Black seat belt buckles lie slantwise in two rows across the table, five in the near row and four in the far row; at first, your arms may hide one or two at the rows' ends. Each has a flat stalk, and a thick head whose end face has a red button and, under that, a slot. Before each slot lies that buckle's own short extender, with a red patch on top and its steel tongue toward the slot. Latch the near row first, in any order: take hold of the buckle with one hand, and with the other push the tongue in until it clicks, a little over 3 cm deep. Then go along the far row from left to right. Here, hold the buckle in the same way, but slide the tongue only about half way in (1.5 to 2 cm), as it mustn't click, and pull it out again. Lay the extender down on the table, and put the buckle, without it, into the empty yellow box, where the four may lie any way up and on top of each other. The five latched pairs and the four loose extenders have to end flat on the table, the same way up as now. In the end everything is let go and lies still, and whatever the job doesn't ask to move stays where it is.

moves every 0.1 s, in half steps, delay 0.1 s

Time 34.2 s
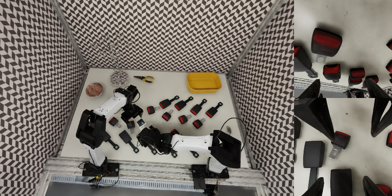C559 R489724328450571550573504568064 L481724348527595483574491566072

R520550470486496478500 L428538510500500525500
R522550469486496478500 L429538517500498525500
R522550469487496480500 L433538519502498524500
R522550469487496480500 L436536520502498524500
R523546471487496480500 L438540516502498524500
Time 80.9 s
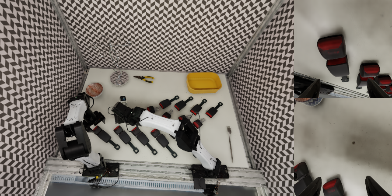C559 R461719355462582543591526532071 L427725338519597488575493566072

R590516473461520487500 L542510550532530496500
R595518477459524488500 L545510553534532495500
R583516468464518488500 L534510549532526496500
R591516470461522487500 L543508552534530495500
R595518470456524488500 L547506556537532493500
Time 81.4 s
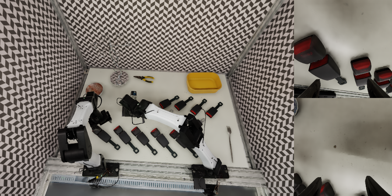C559 R472719364468586540595531511071 L435725341520598495586485549072

R582518461461518487500 L537508550531526494500
R585514464459520488500 L545506553535530492500
R591510470458526491500 L550506557536534491500
R577506462461518492500 L541504553533528493500
R580500467459522493500 L549502555536532491500
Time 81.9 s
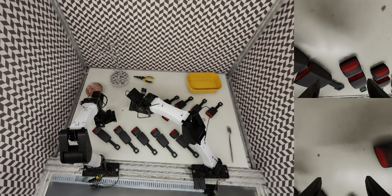C559 R485722370475591533594531488071 L444725345522597502593478529072

R584496469458526494500 L553502558538534490500
R567496460462518494500 L545502553535528492500
R575504463458522494500 L552500556536532491500
R583514463455524493500 L555498558538534490500
R567514456458518494500 L546498554534528490500
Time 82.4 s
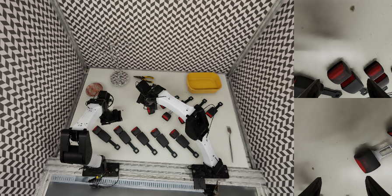C559 R496719377477593529589532468071 L451726348526596508596474508072

R573520459455522493500 L554498555535532489500
R576526460449526492500 L560498558537536488500
R561528453454518491500 L551500554533530489500
R569538455449522490500 L558502555534532488500
R578544452444526490500 L562502557536536487500
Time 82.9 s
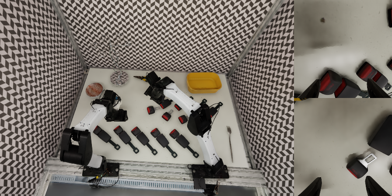C559 R508717385479595525580531449071 L460724352531594514595471486072

R562540447448520493500 L552506551531530490500
R570536449446522493500 L559504552533534489500
R571532451444526494500 L563504556534536488500
R552530446449518494500 L556502551532530487500
R557534443448520497500 L563500556534534488500
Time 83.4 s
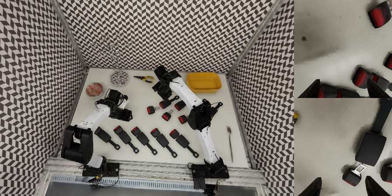C559 R520718394480596518567527431071 L468725355536592517589471465072

R561534441448524497500 L568496561538538486500
R555542442449522499500 L579496564542546486500
R546552442452518499500 L588490568543550483500
R526566431452508497500 L589482574547550481500
R506570424453502494500 L592476575548550480500
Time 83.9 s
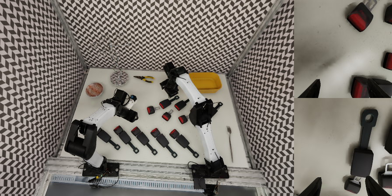C559 R531722399480597513555522419071 L478727359544588517576474441072

R496562420456498495500 L593478572548550480500
R494550419459496496500 L594478569548552480500
R493530422464496497500 L593480567548552480500
R494520423466494496500 L592480566548552480500
R493522422466494496500 L590480562547550481500
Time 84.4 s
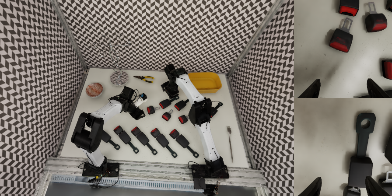C559 R531727399481598509553518417071 L490727365553583517554482418072

R493522422466494496500 L583478559544546480500
R493522422466494496500 L570480552538538481500
R496520427466496496500 L559488545533530481500
R501516436470496496500 L552496540529524482500
R508512452476498495500 L547502535525520484500
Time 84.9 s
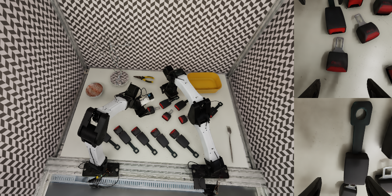C559 R529729393481598500555511417071 L499727370559579516536492407072

R510504469486500496500 L543500536523516485500
R510500481491500496500 L538498536521514484500
R508500489 L536498535521510484500
R505494497 L534500536521508484500
R502494503 L532500533519508485500
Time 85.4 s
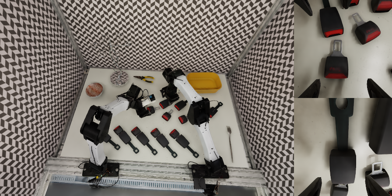C559 R531731389483598492555503417071 L500730371561578515531494405072

R501494506 L530500529516506484500
R499494507 L528500526515506485500
R498494505 L527498524515506485500
R500496504 L526498522513506486500
L525500520513506486500
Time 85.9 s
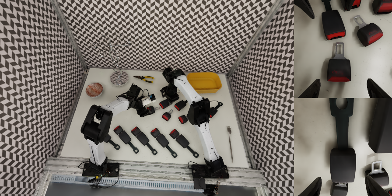C559 R531730389483598493555504417071 L501730372562577516531496405072

L525500520511506487500
L522498520512504489500
L517494518513504490500
L514488517512502493500
L509488516510502494500
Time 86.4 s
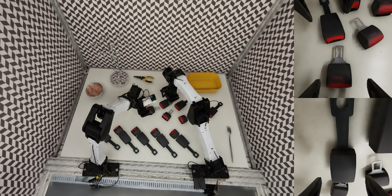C559 R530730389483598493555504417071 L503731373565574517528497404072

L507492512507500496500
L502496508
R500496500
R500494500
R500494500 L497504499
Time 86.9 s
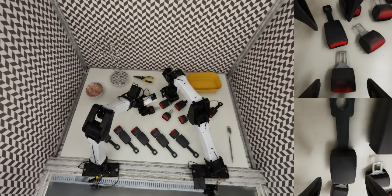C559 R530731389483598493555504417071 L505730374567572519528500404072

R500494500 L497504499
R500494500
R500494500
R500494500
R500496500
R500504500 L499510498
R498512501 L500518500
R498522501 L500530500
R497524504503502501500 L500532504501498502500
R496524505 L501528506
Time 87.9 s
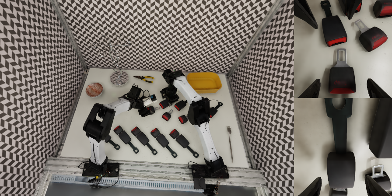C559 R531734388483598491555502417071 L504734374566573517528498404072

R493516508504504503500 L503520510
R492512511506504503500 L503516510
R493506508504502503500 L503510510
R496510505 L502510508
R494510506 L502512508
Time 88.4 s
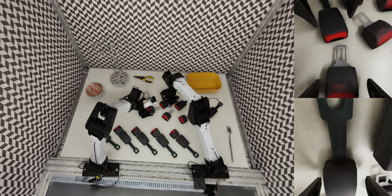C559 R531737388483598492555503416071 L504738374566573518528498404072

R496516505 L501516506502498503500
R497516502 L501514506
R497512502 L500508504
R495506503 L501500506
R497504502 L502496508
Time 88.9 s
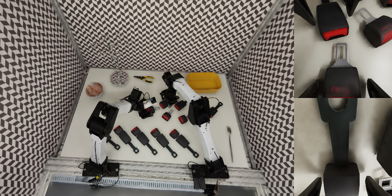C559 R531739389483598493555503416071 L504740374566574517528498404072

R497504502 L501496506
R496504500 L501496506
R497504499 L501496506
R497504499 L501496506
R499504498 L501496506
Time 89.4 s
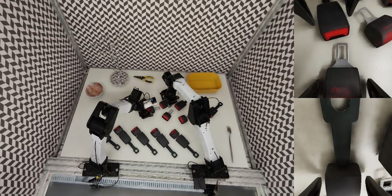C559 R531739389483598493554504416071 L504741374565574518528499404072

L502496503
L502496503
L502496503
L502496503
L501496502
L501496502
L501496502
L501496502
L501496502
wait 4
R499502498500502500463 L500498500501500497462
R500502500500502500463 L500498500499500498462
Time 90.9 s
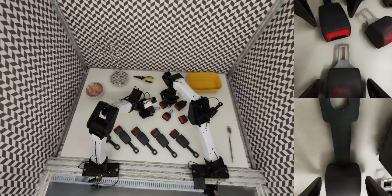C559 R530739389483598493554504416055 L504740375565574519529499404054

R500500500500502500480 L500498500500500500481
R500498500500500500486 L501500497500500500485
R500498500500500500486 L500500500500500500485
R500498500500500500486 L500500500500500500485
L501494497500496500490
L502486495500492500490
L501486490499480503490
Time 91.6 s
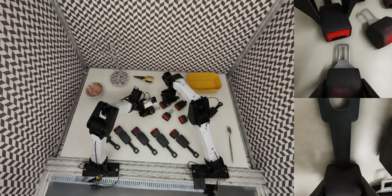C559 R530740389483598493554504416049 L505740375565574519530499405050

L502484483498472505490
L503484480498464508490
L501486486499460507490
L496486497503466505490
L495488507504472503490
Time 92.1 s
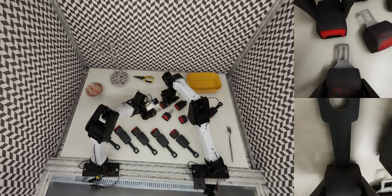C559 R530740389483598493554504416049 L506740369557578526545497411050

L498488513504476503490
L503488514505484502490
L508490514505488502490
L508490514504494500490
L509490516506496499490
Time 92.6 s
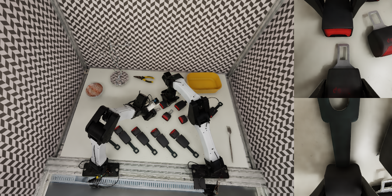C559 R530740389483598493554504416049 L507740370553579531553498415050

L510492517506496499490
L508494514
L507496512
L507496512
L505496513
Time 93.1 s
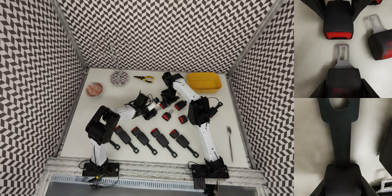C559 R530739389483598493554504416049 L507739371553578532554498416050

L505496513
L506498510
L503500505
R497500504
R497500504
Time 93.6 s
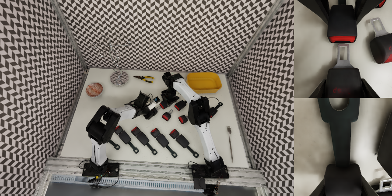C559 R531739388483598492554503416049 L508739372553578534554500416050

R497500504
R497500504
R497500504
R497500504
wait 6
R502500499 L500502500
L501504502
L504504503
R503500496497500499490 L507502505
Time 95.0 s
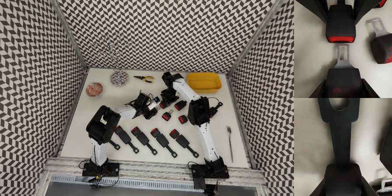C559 R530739389482598493554504416049 L508739372553578534554500416050

R503500496 L512498509
R503500496 L515496510
R504502495 L515496510
R503504494 L513500507499500498490
R503502494 L510502506
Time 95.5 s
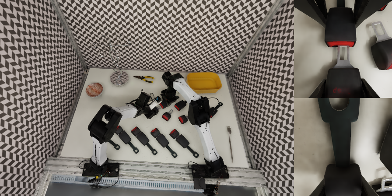C559 R530739389483598493554504416049 L511739374554577534554500416050

R503502496 L506502503
R501502497 L505502502
hold
hold
R500504500 L501504497
